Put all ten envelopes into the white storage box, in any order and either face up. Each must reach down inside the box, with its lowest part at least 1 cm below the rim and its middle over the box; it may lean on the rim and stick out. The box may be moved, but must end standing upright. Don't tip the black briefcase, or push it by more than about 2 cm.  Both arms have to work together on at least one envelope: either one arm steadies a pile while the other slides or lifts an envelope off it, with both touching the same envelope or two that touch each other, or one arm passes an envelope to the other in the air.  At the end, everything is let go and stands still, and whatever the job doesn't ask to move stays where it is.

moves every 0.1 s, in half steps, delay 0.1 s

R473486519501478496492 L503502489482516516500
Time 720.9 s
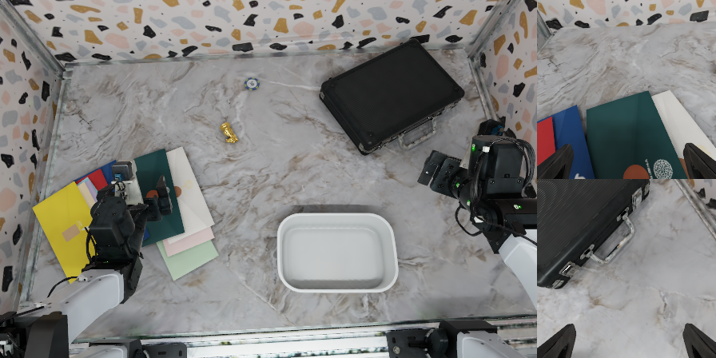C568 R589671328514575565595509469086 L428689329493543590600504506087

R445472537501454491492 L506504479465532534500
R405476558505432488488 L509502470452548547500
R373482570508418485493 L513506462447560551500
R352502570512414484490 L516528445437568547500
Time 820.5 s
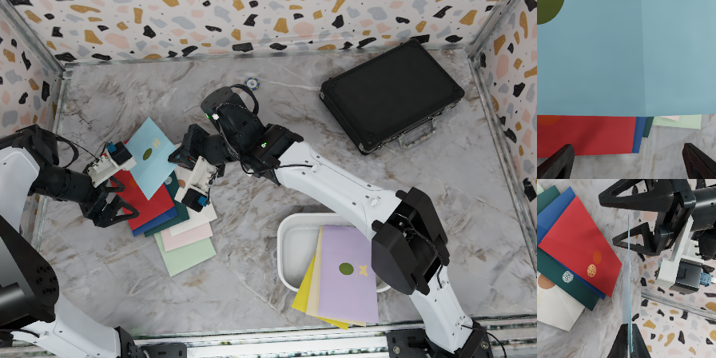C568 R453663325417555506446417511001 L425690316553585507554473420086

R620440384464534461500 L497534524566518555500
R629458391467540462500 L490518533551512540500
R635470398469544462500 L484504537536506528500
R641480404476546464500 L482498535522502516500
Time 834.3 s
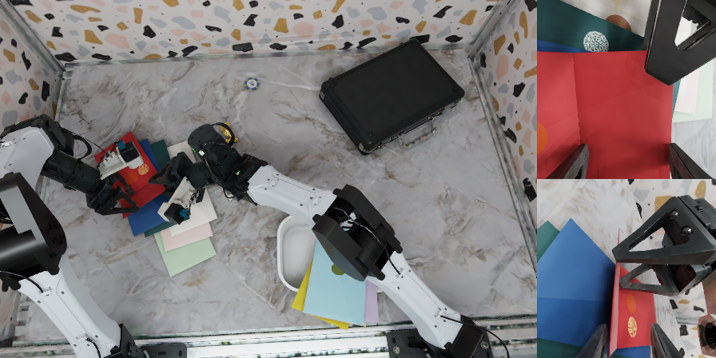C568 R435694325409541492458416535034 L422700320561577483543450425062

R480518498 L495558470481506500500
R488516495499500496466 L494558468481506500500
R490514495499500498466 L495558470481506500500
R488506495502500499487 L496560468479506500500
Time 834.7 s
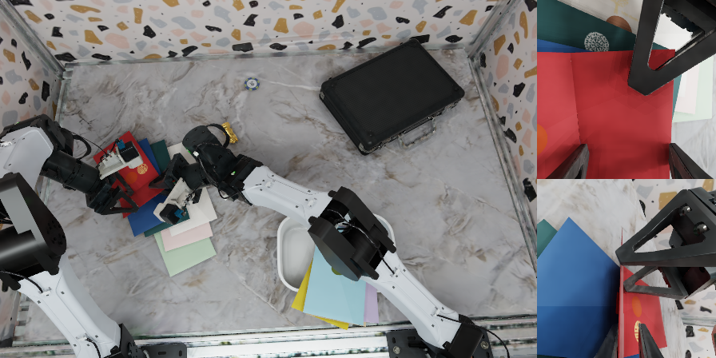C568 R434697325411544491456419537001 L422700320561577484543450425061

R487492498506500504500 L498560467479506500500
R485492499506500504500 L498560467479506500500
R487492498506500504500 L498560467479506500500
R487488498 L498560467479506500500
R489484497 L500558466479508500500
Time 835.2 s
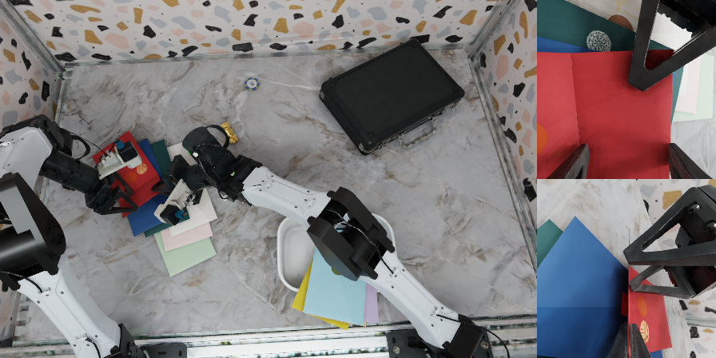C568 R434697325411544491456418537001 L421700321561577484543450425061

R489474497 L501508483497504503512
R489466497 L501458497513502506512
R499440498532486507500 L486432488523502512521
R513422502557472509500 L470408478530500516514
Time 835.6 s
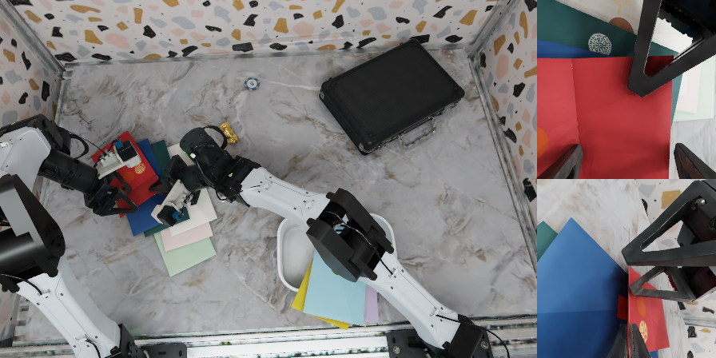C568 R432696324410544492456417535001 L421698321560579487544454423075

R545416511565470506500 L472434473520502510507
R569396518563470505500 L478474476508502506500
R595382509540480502500 L489510478494504502500
R617384511520490498500 L497522478489504499500
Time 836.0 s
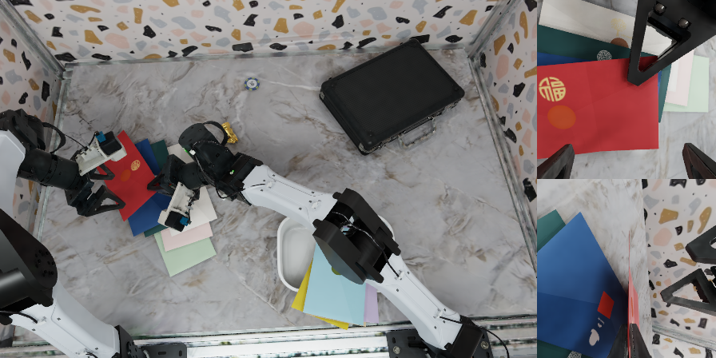C568 R435689324411544493456411506001 L418685321555583501547469418085

R615400480498504486500 L510528474503506510500
R601416447484512478500 L523534467515508520500
R603424410476518470500 L531538471533508529500
R609426383472524465500 L529530493550506537500
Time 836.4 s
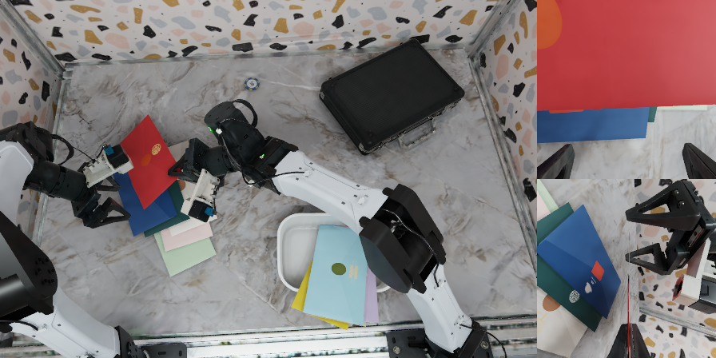C568 R452671322413550498450413506001 L422690314551586500546472415085

R616432379471528463500 L525528507556502537500
R620438388473532462500 L519530515558498536500
R626456401476536466500 L504520526544496526500
R633478405478540463500 L490508535529494518500
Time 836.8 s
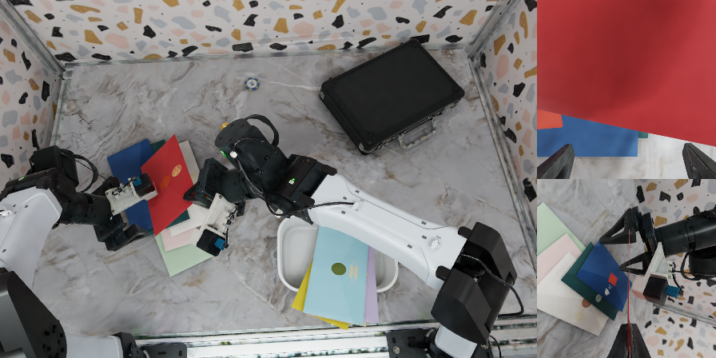C568 R463658305419559502442420518001 L429693309540590517544497410085

R638490405482540464500 L481502538518494511500
R640488407485542465500 L485504524509494508500
R646492411491542471500 L489506512504496505500
R650498416494544475500 L492506507
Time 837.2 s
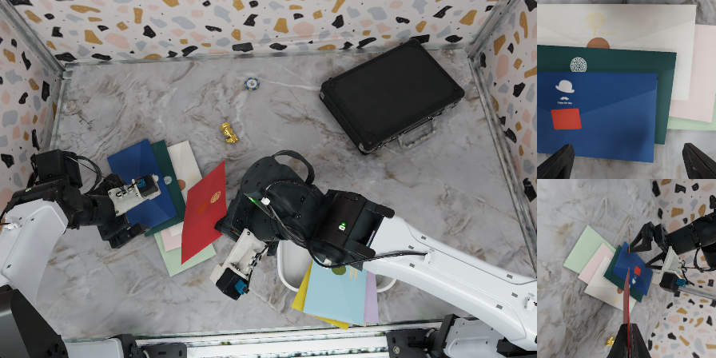C568 R480651289429569512437429532001 L428693313535590526545508411085

R653510421498544480500 L495506504
R653514426500546481500 L496506501
R654524432505544488500 L499506498
R654528436508544493500 L501506497
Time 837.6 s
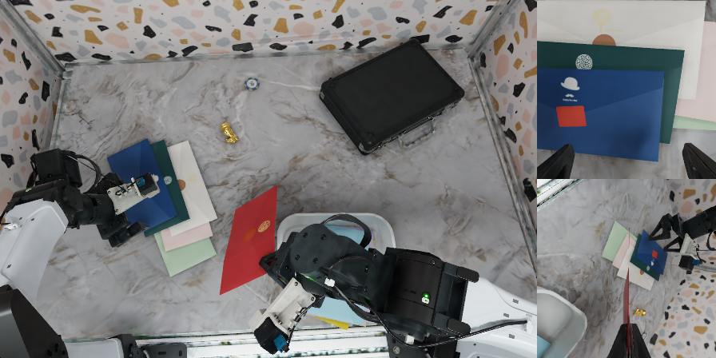C568 R499648273435572524440432541001 L427693314534590527546509412085

R661540440512544498500 L501506497
R666544442516546503500 L501504497
R655554459518546509500
R643560479519548513500
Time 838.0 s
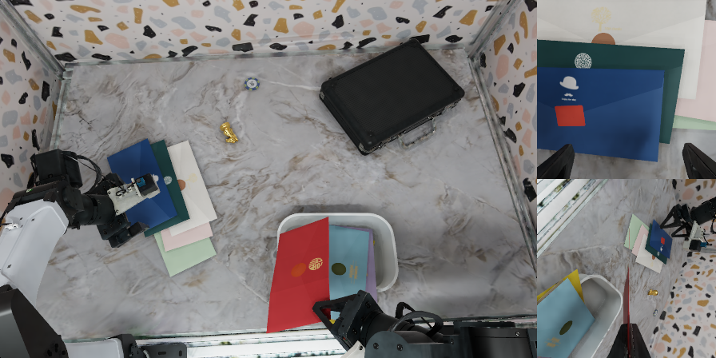C568 R522651254434566535449426543001 L427693314533590527547509412085

R600548516518546509500
R565530540514540504500
R540514552511536503500
R530512541508524499500
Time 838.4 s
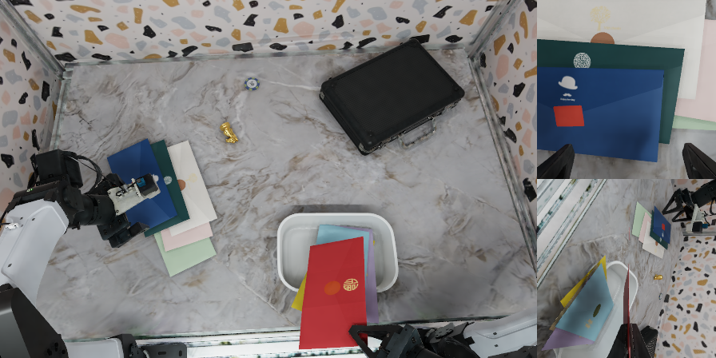C568 R531655251435561545458422546001 L427694314534590527547509412085

R524514530509514495500
R522516524508510493500
R519514519506506494500
R514510512505504496500
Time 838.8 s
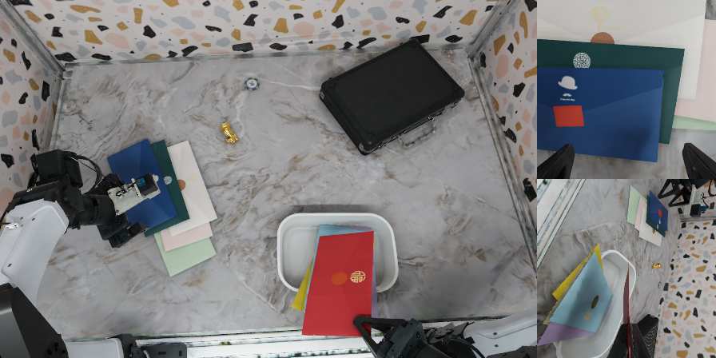C568 R533656254438560551461421547001 L427694314534590527547509412085

R508504506
hold
hold
hold
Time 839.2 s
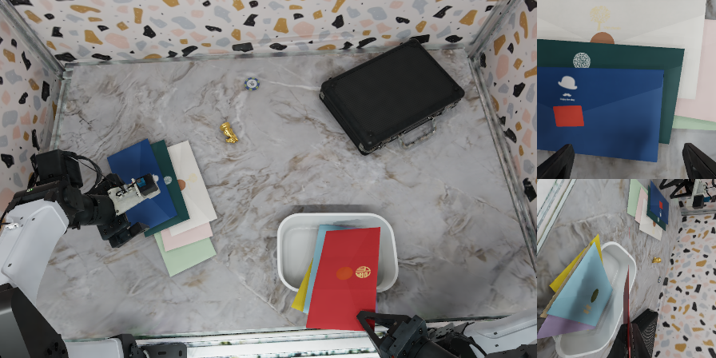C568 R535657256440560553462420546001 L427694314534590527547509412085

hold
R497532505 L501500502500506500500
R497562511 L499500504500514500500
R496584514 L499498504502512499500
R489582510495496504500 L499492509504510499500
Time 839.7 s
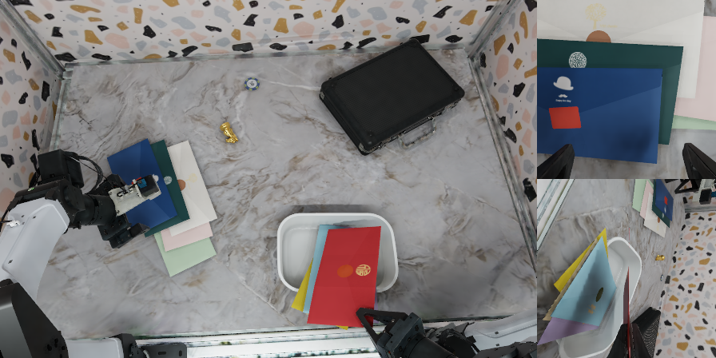C568 R536664258442560555461420545001 L427695313534591525544508411085

R480548496494492506534 L501486508506506498500
R477516488492490509534 L502484508504504499500
R476494483492490509521 L502486508
R482492485494492506500 L502486508
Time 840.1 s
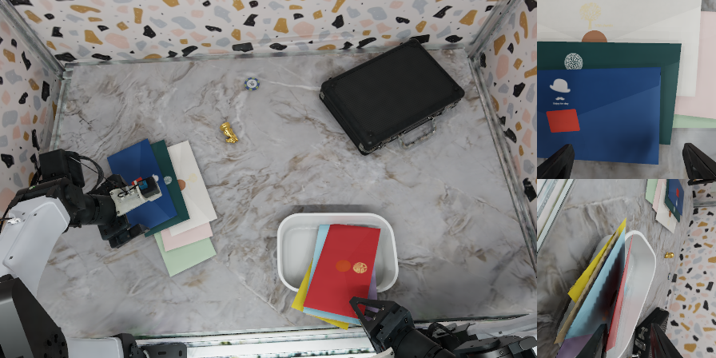C568 R536672260442559555461420545034 L427695314534591524542508410085

R487498487495494504500 L500488506
R490498489494494502500 L501492502
R493490466496496501500 L502496499
R501482445
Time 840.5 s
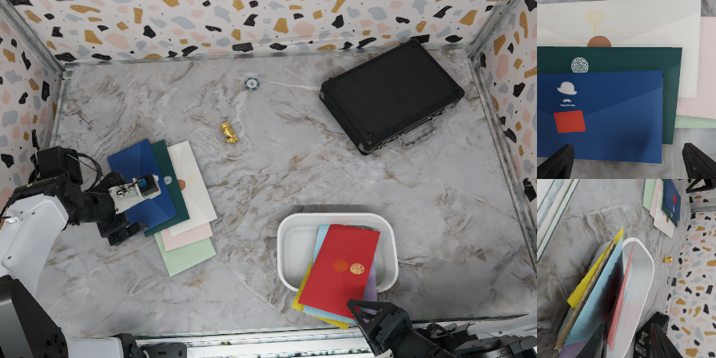C568 R535672259440560554462420546034 L427694314535590525541509409085

R507470431
R517460442499510504500
R499438492495520497500
R479420532487522487500
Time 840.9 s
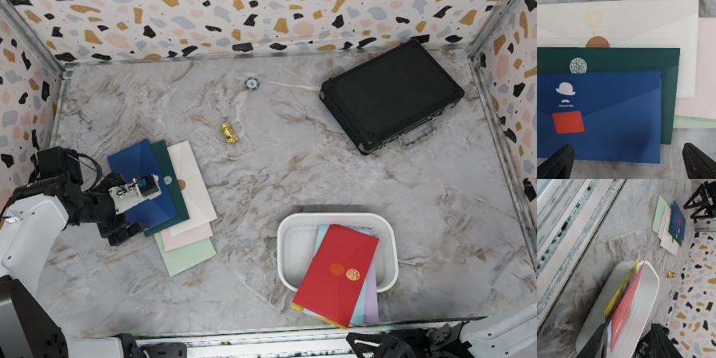C568 R534670245439563547454423544034 L428694314535590524541508409085

R441438565477516480500
R417472562469496470500
R394520551464476465500
R376542533457464465500
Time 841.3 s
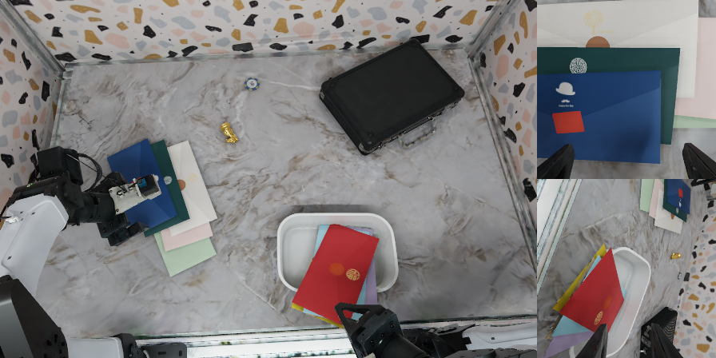C568 R525661260456576548457435563034 L428694314535590524541508409085

R364544529457456482500
R363538531456454499500
R363524538458454513500
R361520545460456519500
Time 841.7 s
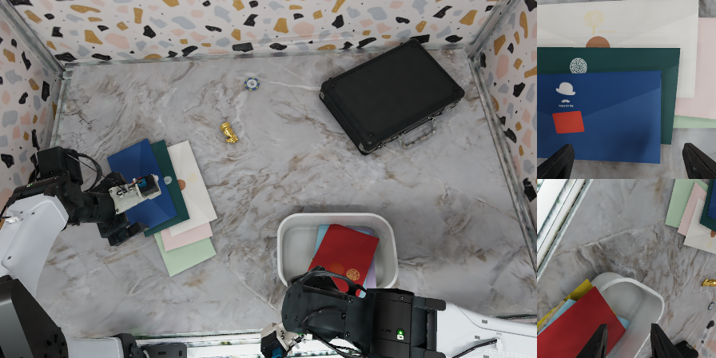C568 R509671269463588528444454569034 L428694314535590524541508409085

R362522548466456524505
R366522554469456529505
R372520558476456537500
R373518564480458542500
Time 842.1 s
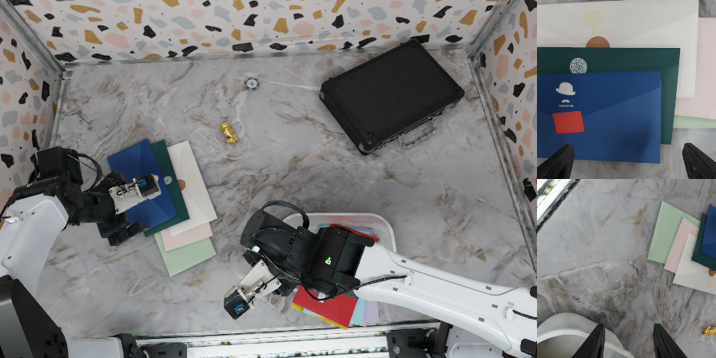C568 R490678281454588507437461567038 L428694314535590524541508409085

R377518569485458545500
R378516573486458549500
R383516580496458554500
R390516582504460558500
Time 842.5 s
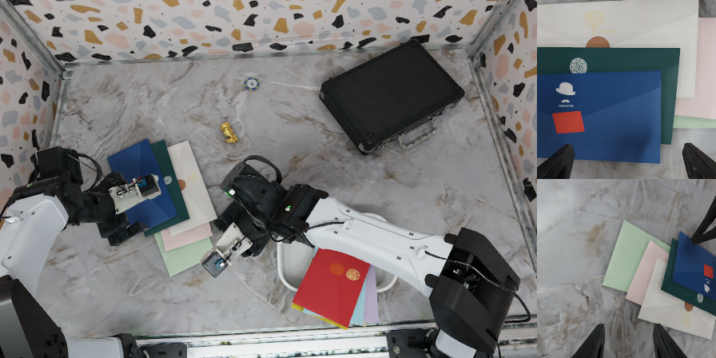C568 R471686298436576491435452559038 L428694314535590524541508409085

R390520590511460560500
R386524602514462563500
R398528596520464563500
R419534581523466560500
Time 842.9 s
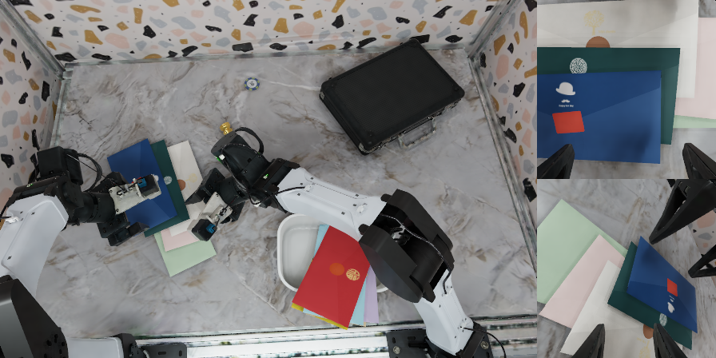C568 R457692314421560486441434547038 L428694314535590524541508409085

R451516539516472543500
R468494510512480530500
R481476493505486517500
R487476494502490512500
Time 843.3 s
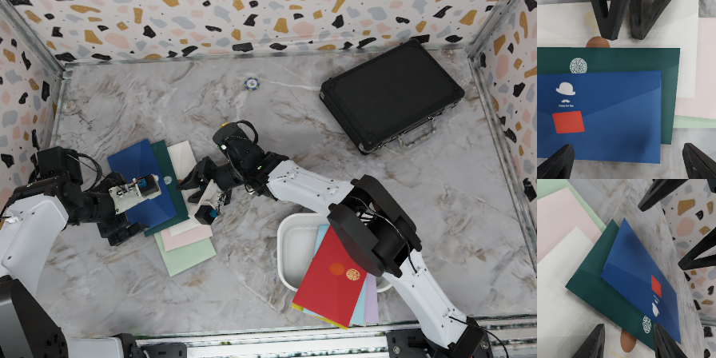C568 R450699323413547482450421537038 L428694314535590524541508409085

R491484492501492508500
R493488492498494507500
R494492494497494503500
R497498497
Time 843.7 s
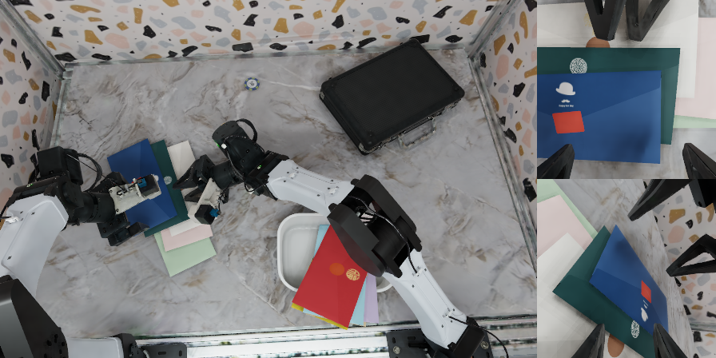C568 R449696322412543480453419534038 L428694314535590524541508409085

R499504498
R504518494496500495500
R505522496496502495500
R505522496496502495500
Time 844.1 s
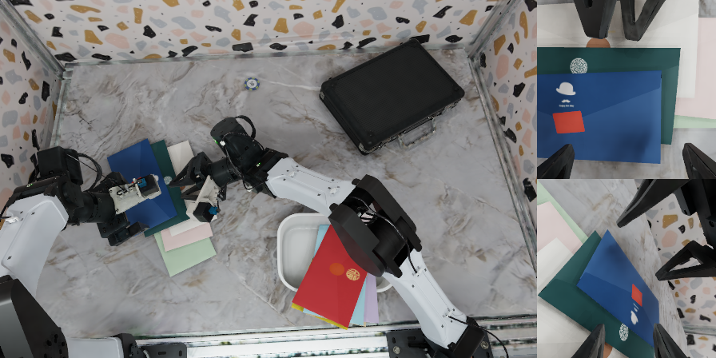C568 R448693322411541479454417533038 L428694314535590525541509409085

R506520498496502495500
R506518498
R504512499
R502508499
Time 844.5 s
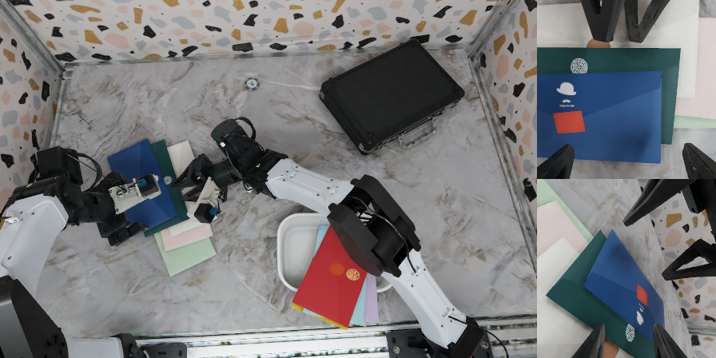C568 R449695322412542479453419534038 L428694314535590525541509409085

hold
hold
hold
hold
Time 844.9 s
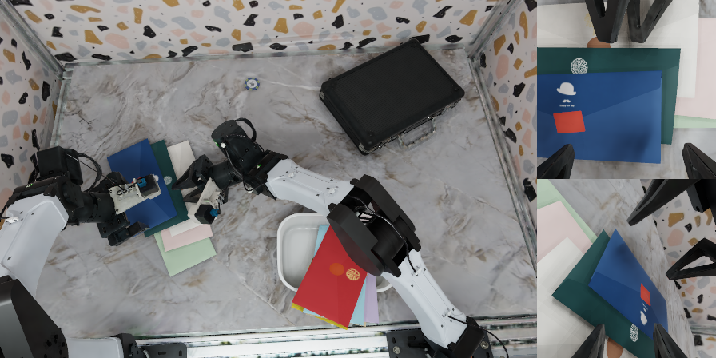C568 R449696322412542479453419534038 L428694314535590525541509409085

hold
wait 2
L488516495
L475532489
L477554488
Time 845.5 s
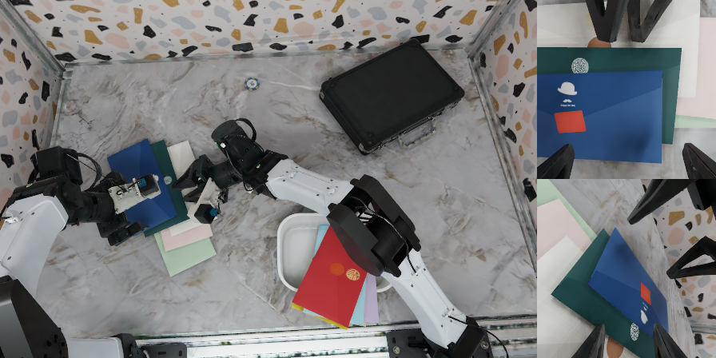C568 R449696322412543479453419535038 L426694315535590527542511410085

L489574485
L502568487495504497500
L505554490495504497500
L502538493
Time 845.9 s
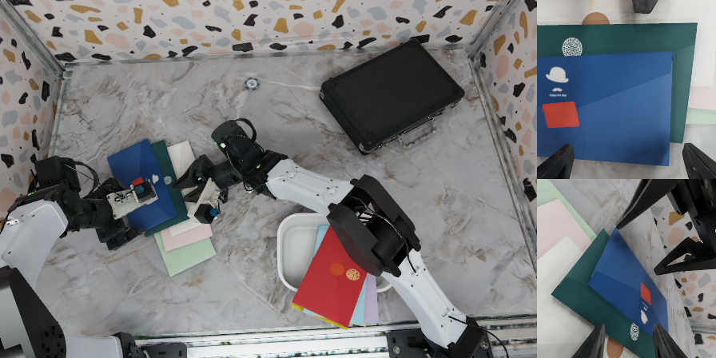C568 R449696322412543479452419535038 L424700314534590527542511410085

L503536491495502497500
L502538487491502497500
L501540485488500495500
L499536492486500496500
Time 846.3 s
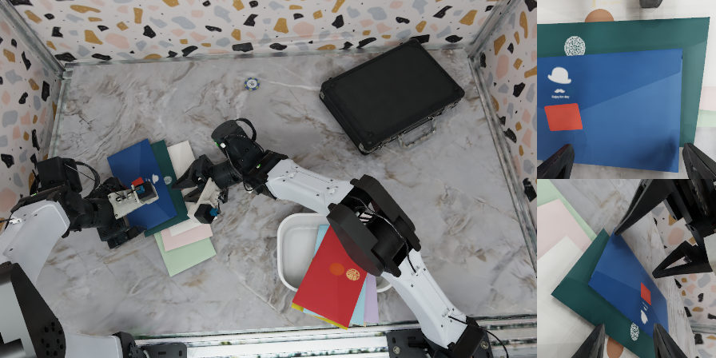C568 R449696322412543479452419535038 L424702315534590528541513410085

L496532499486500496500
L496538489479500494500
L498546473470500491500
L504552455463498491500
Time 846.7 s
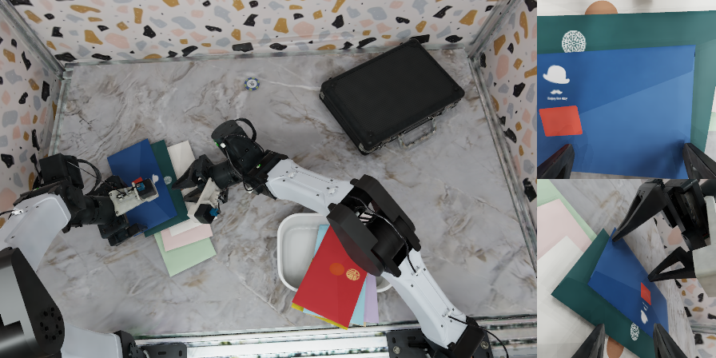C568 R449696322412543479452419535038 L423704317535590525541509409085

L509554443462498491500
L511554436465500495495
L512554431465500496495
L513554429465500496492
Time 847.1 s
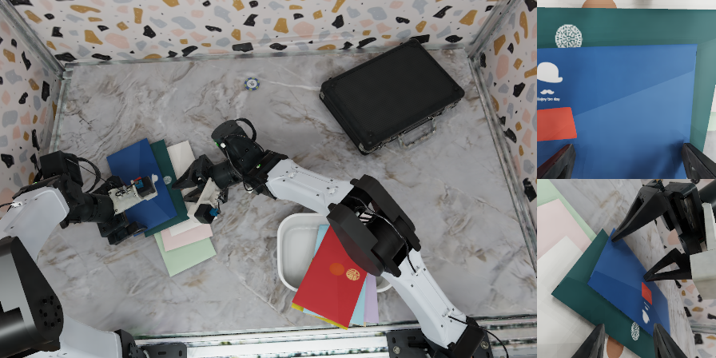C568 R449696322412543479453419535038 L423705316537590521542504409082

L514554424465500496494
L514550426460500494492
L513546429456500493494
L510538438450500489500
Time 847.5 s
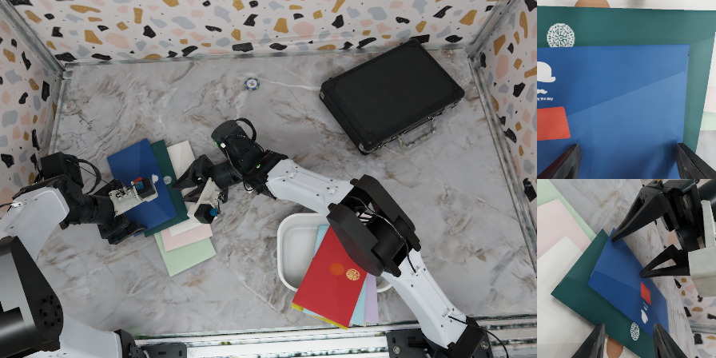C568 R449696322412543479453419535038 L424705315539590518542500409071

L506532448445500486500
L506530452443500485495
L505528456442500483495
L502528461442500483500
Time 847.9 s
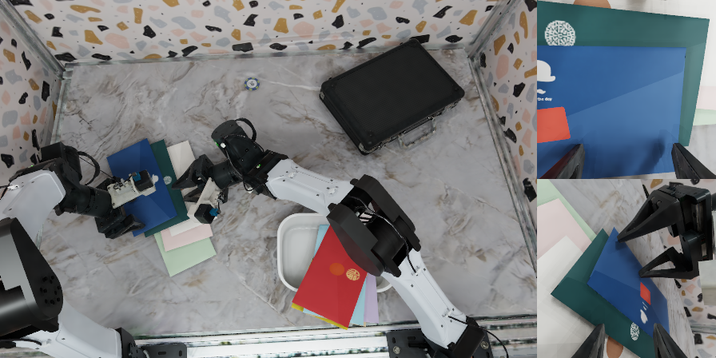C568 R449696322412543479453419535038 L423704316544590505542485410066

L502530466443502480500
L502534468446502482495
L502538468448502481495
L501538470450502480500
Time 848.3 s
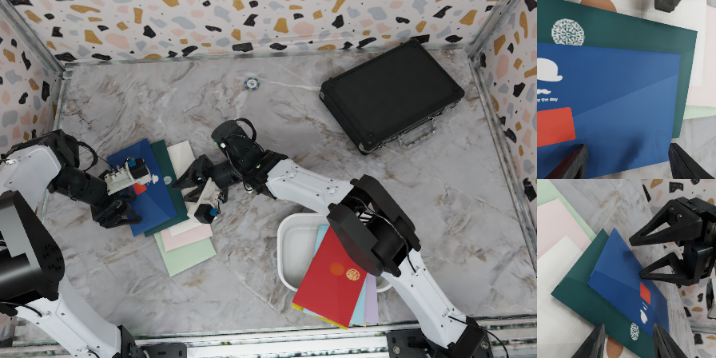C568 R449696322412543479453419535038 L423703317550586491540467414062

L502538472449502479500
L503542472458504486500
L505544469468504491500
L504548467478504497500
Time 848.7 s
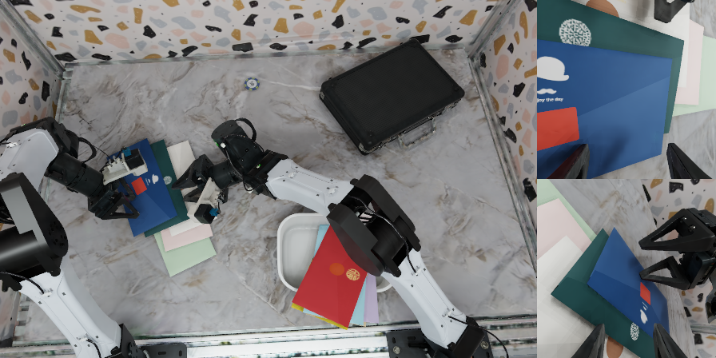C568 R449696322412543479453419535038 L422702318557579479537452421060

L502548466480504496500
L504548467480504496500
L504548467480506496500
L504548467480506496500
L504548467480506496500
L501508485494502500512
L500468500509500503512
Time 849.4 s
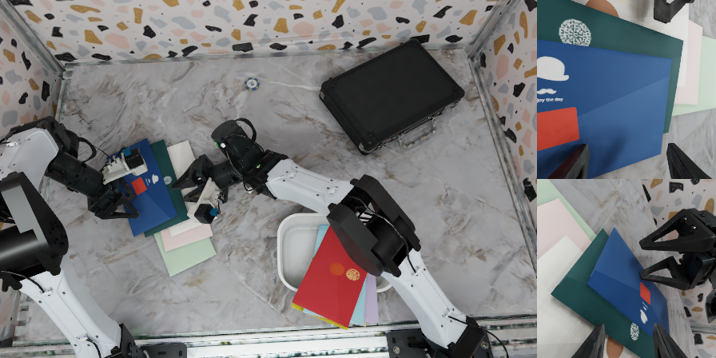C568 R449696322412543479453419535038 L422702318558578478537451421065

L504470499530500514518
L512474492545502523511
R500478500 L520476479553502529509
R498458501 L519482486558502532500
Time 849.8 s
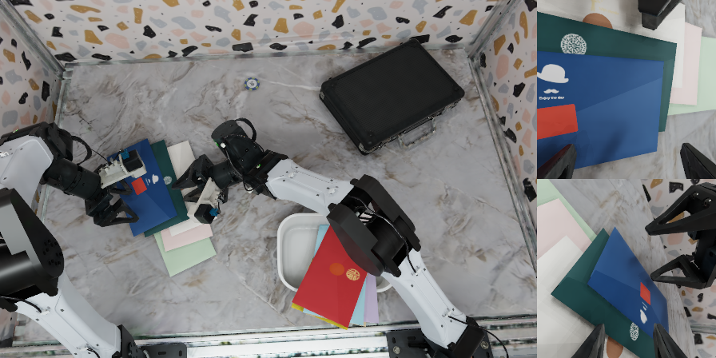C568 R449696322412543479453419535038 L424696316551586495540471413084

R498478501 L517492495563500532500
R496496501 L513498500562498530500
R495494504 L504506507543498522500
R495492504 L495508518525498513500
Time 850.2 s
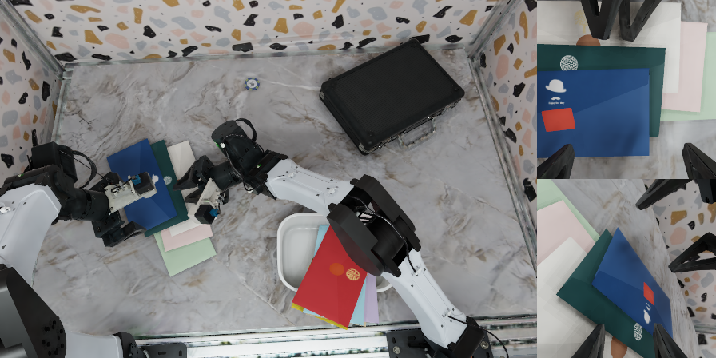C568 R449697322412543479452420536038 L428692312539590519540502409086

R496494501 L492514520509496508500
R497496503 L496520506
R496496501 L500524494494496502500
R496496501 L503524489492498501500
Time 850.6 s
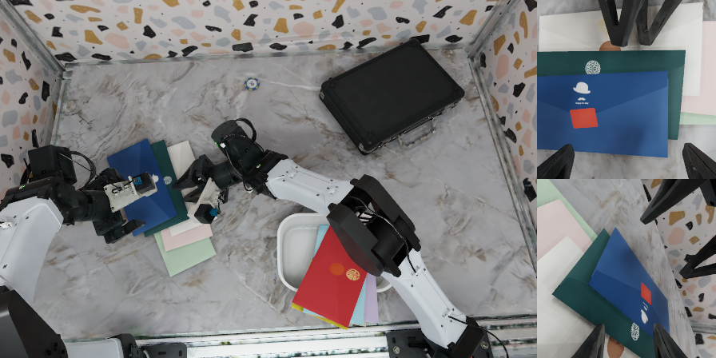C568 R449696322412543479452419535038 L426691316535589529541514410086

R496496501 L503520489493498498500
R498496501 L502514493
R498496501 L503512495
R498496501 L501508496
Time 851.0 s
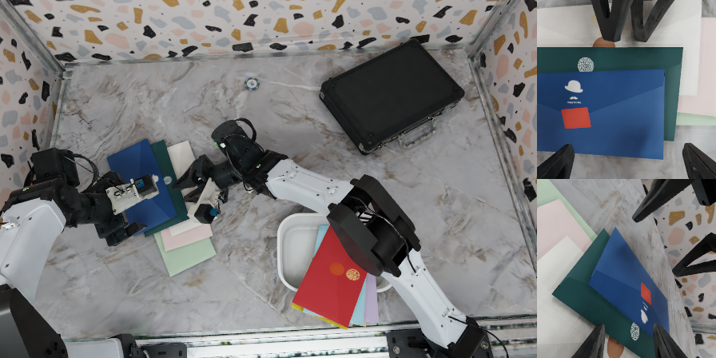C568 R449696322412543479452419535038 L427693314534590528542512410086

R498498501 L501504497
hold
hold
hold
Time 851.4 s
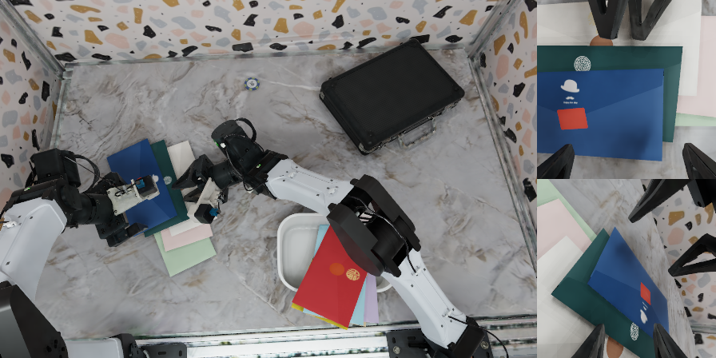C568 R449696322412543479453419535038 L427693314535590527542511410086

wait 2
L490518495
L480538492
L483556493
L487560500
